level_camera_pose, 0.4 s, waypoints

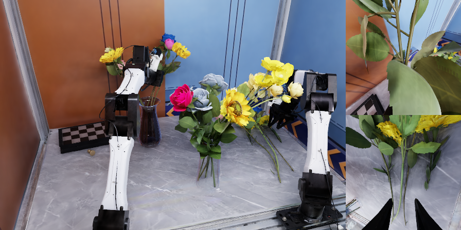R 456 634 1077, -34 94 7, 93 33 17, 45. L -61 440 1143, 36 42 83, 90 6 -42, 3. Camera 721, 0 48 88, 100 0 0
R614658519466594507593533517045 L485610536536542583590506458003

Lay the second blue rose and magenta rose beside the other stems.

R610641520459589520587532537046 L485609536535542584590508458000
